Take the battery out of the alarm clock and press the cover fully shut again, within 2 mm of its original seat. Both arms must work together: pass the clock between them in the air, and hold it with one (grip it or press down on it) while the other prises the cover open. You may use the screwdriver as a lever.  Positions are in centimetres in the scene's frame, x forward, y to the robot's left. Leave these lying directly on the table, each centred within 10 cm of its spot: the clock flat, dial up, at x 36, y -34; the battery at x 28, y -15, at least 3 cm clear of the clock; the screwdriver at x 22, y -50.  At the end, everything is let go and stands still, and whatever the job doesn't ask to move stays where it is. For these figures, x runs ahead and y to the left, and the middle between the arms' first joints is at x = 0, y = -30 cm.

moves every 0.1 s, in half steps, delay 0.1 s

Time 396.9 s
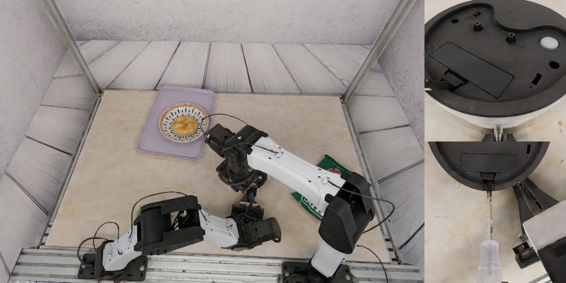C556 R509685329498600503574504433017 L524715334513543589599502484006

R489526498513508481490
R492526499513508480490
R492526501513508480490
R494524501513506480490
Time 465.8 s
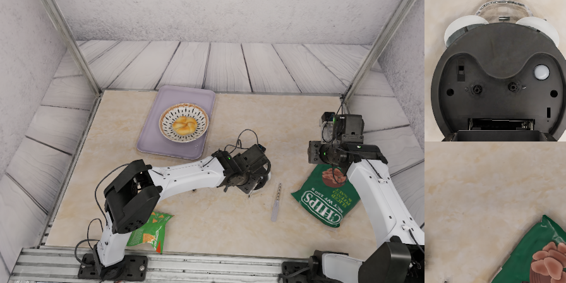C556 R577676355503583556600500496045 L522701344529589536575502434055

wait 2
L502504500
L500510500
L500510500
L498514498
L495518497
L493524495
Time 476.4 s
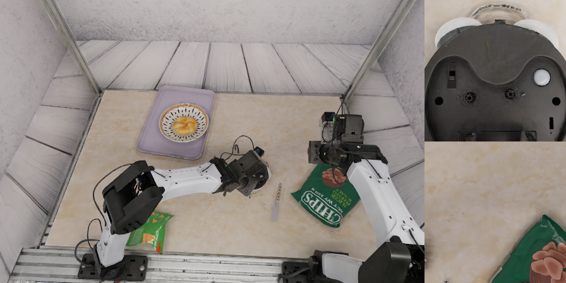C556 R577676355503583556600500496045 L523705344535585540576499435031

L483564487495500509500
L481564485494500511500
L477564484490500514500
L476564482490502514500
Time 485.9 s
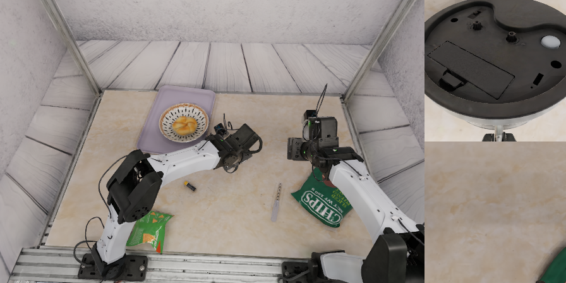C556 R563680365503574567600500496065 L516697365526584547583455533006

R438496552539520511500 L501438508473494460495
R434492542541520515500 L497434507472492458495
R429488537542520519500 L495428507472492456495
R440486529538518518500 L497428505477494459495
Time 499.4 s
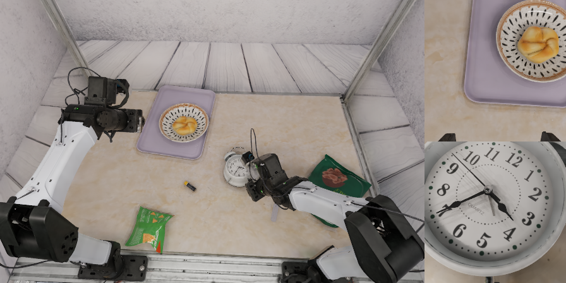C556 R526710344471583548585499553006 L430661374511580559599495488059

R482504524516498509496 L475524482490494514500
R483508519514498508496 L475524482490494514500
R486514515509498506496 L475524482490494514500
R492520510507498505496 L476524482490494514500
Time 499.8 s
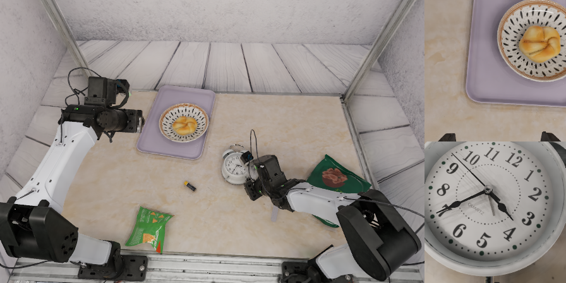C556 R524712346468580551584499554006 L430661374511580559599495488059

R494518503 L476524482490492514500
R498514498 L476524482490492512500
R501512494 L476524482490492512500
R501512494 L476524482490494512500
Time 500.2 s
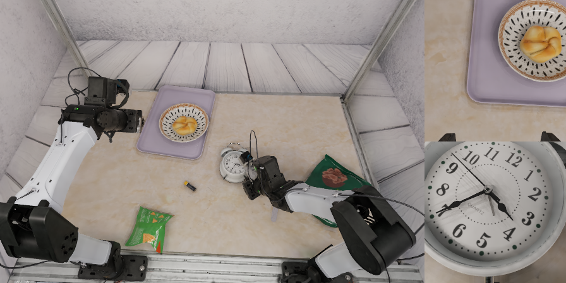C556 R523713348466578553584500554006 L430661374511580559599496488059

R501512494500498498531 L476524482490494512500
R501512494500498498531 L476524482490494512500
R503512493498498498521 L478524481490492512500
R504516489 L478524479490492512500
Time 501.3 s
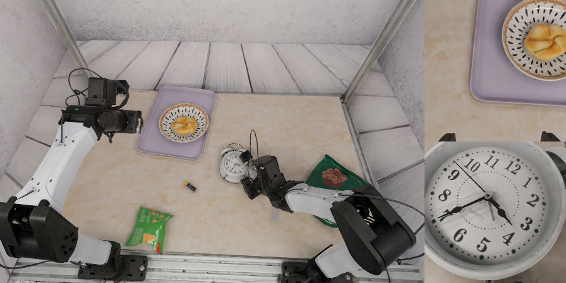C556 R523711347466577554584499554035 L429662374509580559599497489059

R538444453495502497500 L485518482491496508500
R555454468491510495500 L485518482491496508500
R568466484486518492500 L487516484491496508500
R555484490484516493500 L490512488493496505500
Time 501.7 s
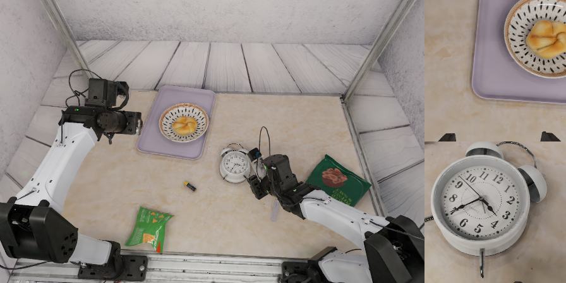C556 R530700345468575558587499550035 L428663373507582557599499490059

R552478505487516494500 L495506493496498503500
R555472515489520496500 L497504494
R566462527491526497500 L497504496
R546470516494518499500 L497504496
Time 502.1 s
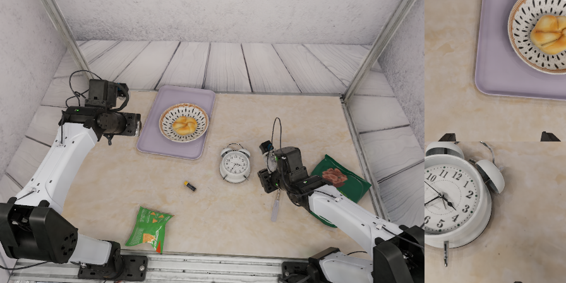C556 R539695349476577559592499539035 L428663372506582557600500490059

R547472512494518499500 L498504498
R554472509491520497500 L498504498
R570460516494526499500
R551466511496520499500
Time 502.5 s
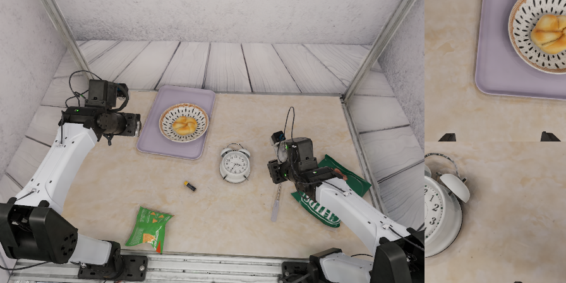C556 R548689354482577561596499529035 L427663372506582557600500490059

R552470505494520499500
R559470500492522499500
R572458504492526501500
R555468501494520501500
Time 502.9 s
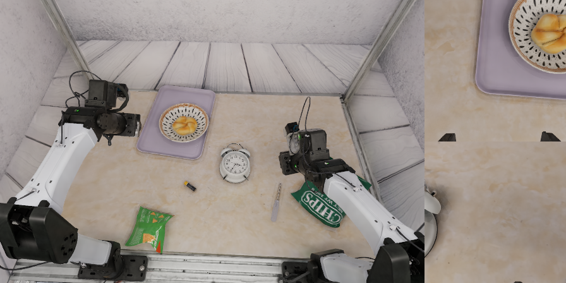C556 R558683357490578562598499518035 L427664372505582557600500490059

R550470495494520501500
R557472488492522501500
R567460490492526501500
R554466493494522501500
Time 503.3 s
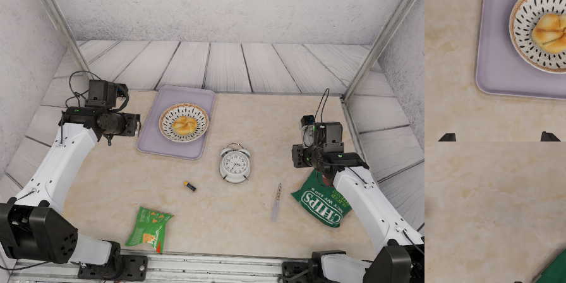C556 R567678358497578562600499506035 L427664372505582557600500490059

R542472486494518501500
R539482481492516501500
R539482481492516501500
R538478485494516501500
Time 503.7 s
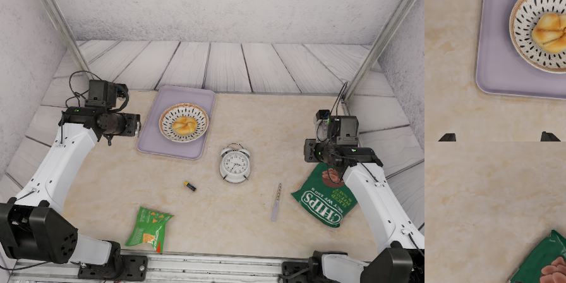C556 R575674358502579562600499498035 L427664372505582556600500490059

R526480487496512501500
R516490487494510503500
R514494485494508503500
R514492487496508501500
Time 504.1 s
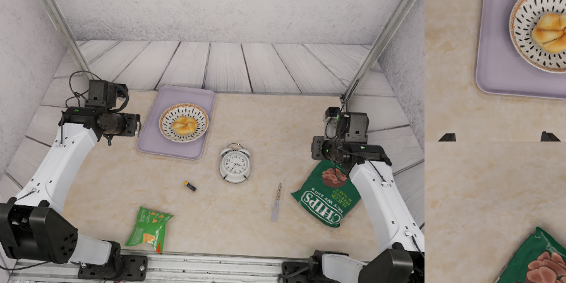C556 R578671357505579561600499493035 L427664372505582556600500490059

R516490487496508501500
R516486489496508501500
R518486489496510501500
R514488489498508502500
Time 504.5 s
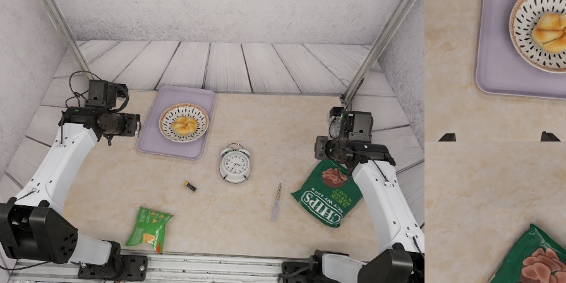C556 R580670357506579561600499491035 L427664372505582556600500490059

R508496490496506503500
R504498489496506503500
R501498492
R499496492
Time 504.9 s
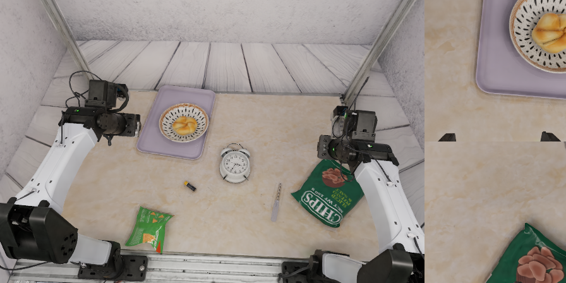C556 R582669356507579561599499489035 L427664372505582556600500490059

R499496492
R499496492
R501496494
R501496494
R499496494
R499496494
R499496494
R501496494
R501496494
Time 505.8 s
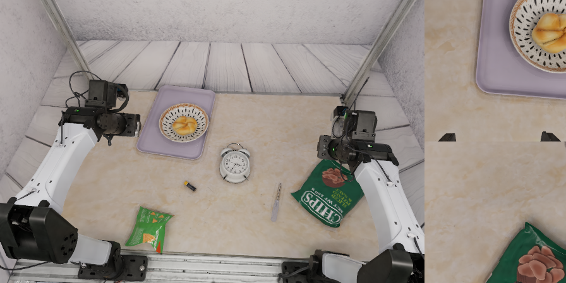C556 R582669356507579560599500488035 L427664372505582556600500490059

R501496494
R499498494
R499496494
R499496494
R501496496
R501496496
R501496496
R499496496
R499496496
R499496496
R501496496
R501496496
R501498496
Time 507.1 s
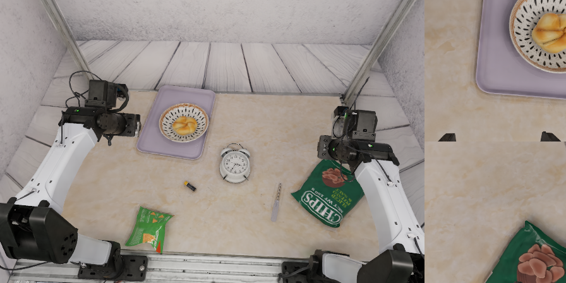C556 R582669356507580560599500488035 L427664372505582556600500490059

R499498496
R499498496
R499498496
R499498496
R499498496
R502498498
R502496498
R500496498
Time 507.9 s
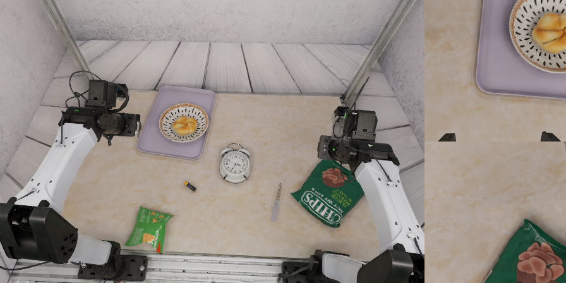C556 R582669355508580559599500487035 L427664372505582556600500490059

R500496500
hold
hold
hold
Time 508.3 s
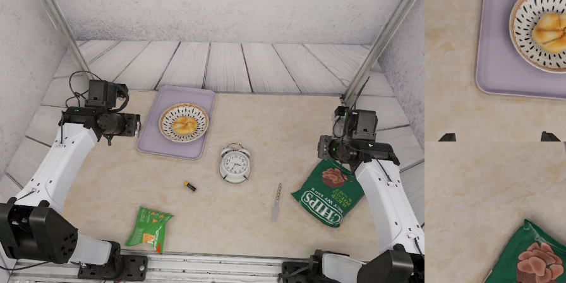C556 R582669355508580559599500487035 L427664372505582556600500490059

done
